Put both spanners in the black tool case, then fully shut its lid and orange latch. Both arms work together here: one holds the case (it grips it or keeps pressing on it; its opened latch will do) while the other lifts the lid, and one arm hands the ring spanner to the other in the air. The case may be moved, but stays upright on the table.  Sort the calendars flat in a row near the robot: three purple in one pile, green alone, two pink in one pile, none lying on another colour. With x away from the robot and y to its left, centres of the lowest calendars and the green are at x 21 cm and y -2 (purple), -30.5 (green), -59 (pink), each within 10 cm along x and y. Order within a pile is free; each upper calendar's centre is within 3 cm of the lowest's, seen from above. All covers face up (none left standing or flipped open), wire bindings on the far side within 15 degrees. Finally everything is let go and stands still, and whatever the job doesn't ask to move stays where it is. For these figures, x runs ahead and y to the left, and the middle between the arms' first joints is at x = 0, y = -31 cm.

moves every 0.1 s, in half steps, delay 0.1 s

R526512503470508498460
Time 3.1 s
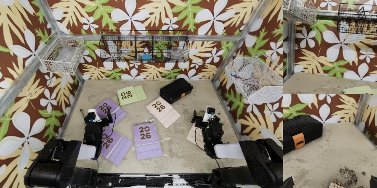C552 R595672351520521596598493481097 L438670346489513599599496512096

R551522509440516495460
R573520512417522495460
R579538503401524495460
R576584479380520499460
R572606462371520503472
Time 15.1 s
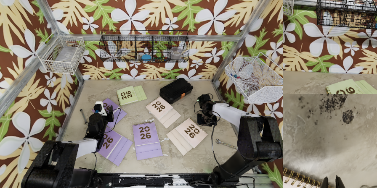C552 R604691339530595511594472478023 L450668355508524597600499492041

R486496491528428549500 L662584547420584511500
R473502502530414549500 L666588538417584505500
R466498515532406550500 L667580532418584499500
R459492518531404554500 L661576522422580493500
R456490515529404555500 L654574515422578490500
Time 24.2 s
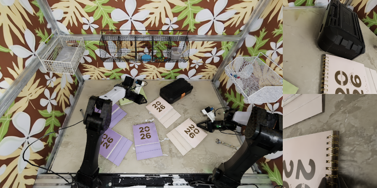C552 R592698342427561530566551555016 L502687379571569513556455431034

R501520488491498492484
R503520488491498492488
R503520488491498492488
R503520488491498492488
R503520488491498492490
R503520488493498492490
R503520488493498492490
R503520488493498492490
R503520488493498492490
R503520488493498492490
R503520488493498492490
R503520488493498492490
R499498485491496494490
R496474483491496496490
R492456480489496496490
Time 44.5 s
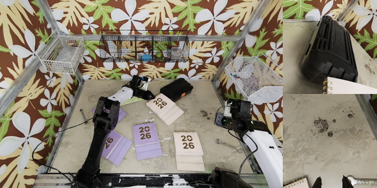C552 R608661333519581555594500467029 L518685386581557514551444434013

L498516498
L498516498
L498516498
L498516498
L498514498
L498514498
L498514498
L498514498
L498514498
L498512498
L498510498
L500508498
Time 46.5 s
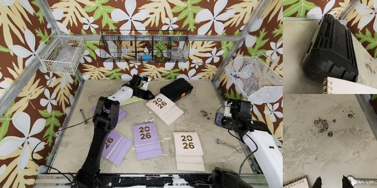C552 R608661333519581555594500467029 L519685384580559512552443436012

L613446373498544491490
L620442362502550490490
L612442360502550490490
L602440368502546490490
L597438373504544491490
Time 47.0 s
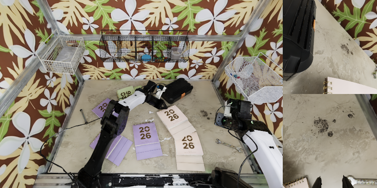C552 R608661333519581555594500467029 L541686361579560487533441427012

L598436376504544489490
L602436377505546487490
L597454384503544488490
L587484392500542492490
L557530416496534499490
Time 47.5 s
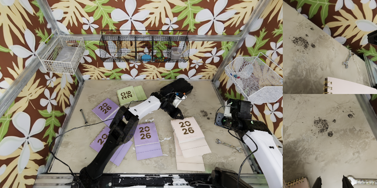C552 R608661333519581555594500467029 L563678340577557470509445417012

L532560437497524503490
L511558459497516503490
L502542480500508500490
L502532490503506497490
L502534492505504497490
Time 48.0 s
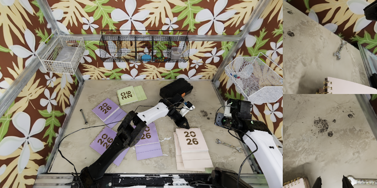C552 R608661333519581555594500467029 L567689332572559463503444417012

L501532494505504495490
L501532496507504497490
L503518497505504497490
L504504499505504497490
L503504497
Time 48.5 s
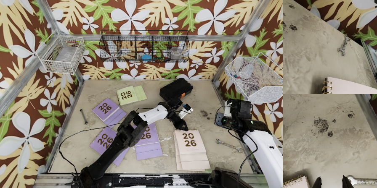C552 R608661333519581555594500467029 L566693332572559464502446416012

L501506494
L501506494
L501506494
L501506494
L501504494
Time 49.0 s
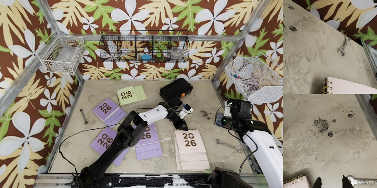C552 R608661333519581555594500467029 L567694333572559464501446416012

L501498496
L501498496
L501498496
hold
hold
hold
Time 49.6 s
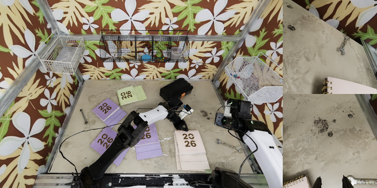C552 R608661333519581555594500467029 L567694332572559463500447415012

hold
hold
hold
L500496502500500498514
L500492500500500498510
L500488502500500498508
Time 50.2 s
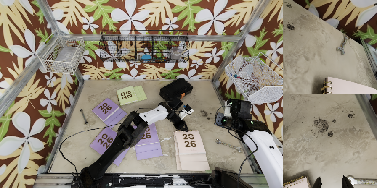C552 R608661333519581555594500467029 L567694332572559463500446416018

L499486506
L499468512
L499450516
L484436515502498502500
L467434509501498504500
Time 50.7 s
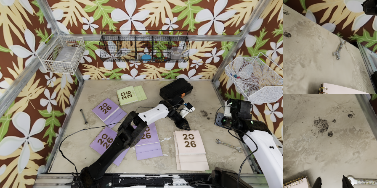C552 R608661333519581555594500467029 L568687333573557462498447415022

L408452499504496511500
L360450495510492512500
L325446495516488512500
L325444505525488507500
L330462509527488508508
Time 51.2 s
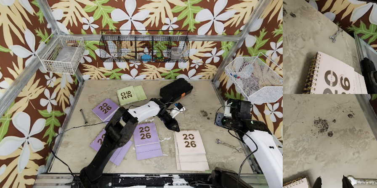C552 R608661333519581555594500467029 L543681328568563462507443418022

L330486502526490512508
L325500495523490517500
L322502490521490519500
L317498485521492519500
L314498481518492520500
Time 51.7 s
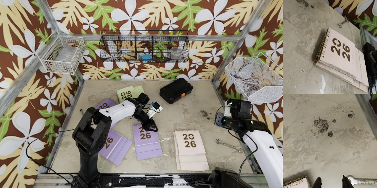C552 R608661333519581555594500467029 L510678326567569474518450415029

L313502474512484521500
L313506468506476522500
L312510462500466520500
L314510460496462520500
L317510457492462517500
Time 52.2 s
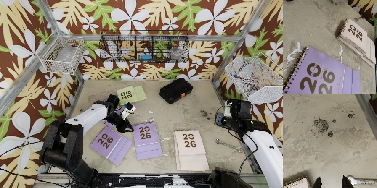C552 R608661333519581555594500467029 L474676324566574492540455420029

L320512453490462516500
L323512446488464516500
L327512438486464516500
L340516435484468515500
L350520435483472513500
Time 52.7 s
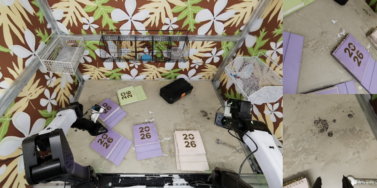C552 R608661333519581555594500467029 L437676319561578513568456441029

L381534444484482509500
L404546453483490504500
L441544459485498503500
L462534465487500503500
L482518472493504505500
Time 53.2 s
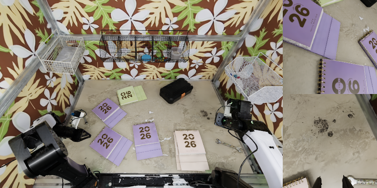C552 R608661333519581555594500467029 L419683314559579516575453454029

L491508476493504505500
L494506478493504505500
L497506477491504502500
L499506477491502502500
L499506477491502502500
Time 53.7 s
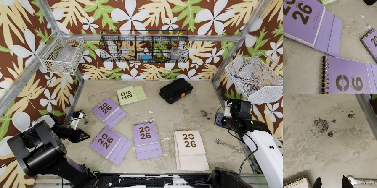C552 R608661333519581555594500467029 L418683314558580517576455453029

L501504478491502502500
L504502480494502501500
L505500485
L506500489
L508500493
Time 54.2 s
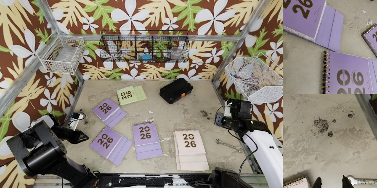C552 R608661333519581555594500467029 L417684312557581513576454453029

L505498497
hold
hold
hold
hold
hold
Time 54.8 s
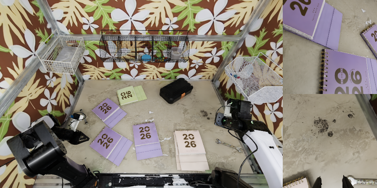C552 R608661333519581555594500467029 L418684311558581513575454454029

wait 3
L518516522499502496500
L532534544496502491500
L537542555496502489500
L534546559494500489500
L520532551500496492500
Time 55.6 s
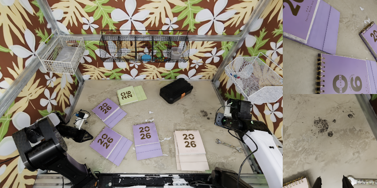C552 R608661333519581555594500467029 L423689316561579507571449452029

L508522547503494495500
L500524537505494497500
L498532530505494497500
L499538524
L502540519
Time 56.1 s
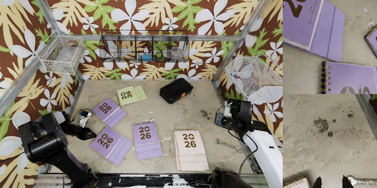C552 R608661333519581555594500467029 L424693320561579508572449453029

L505536513
L508532510
L513526507
L518522502
L521522496
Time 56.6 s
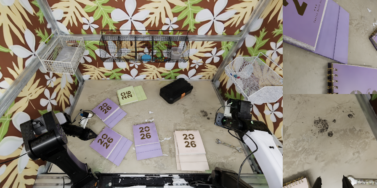C552 R608661333519581555594500467029 L425696320563577510572448453030

L524522491
L523522489
L519522488495502505500
L510522492495502505500
L506522493495502505500
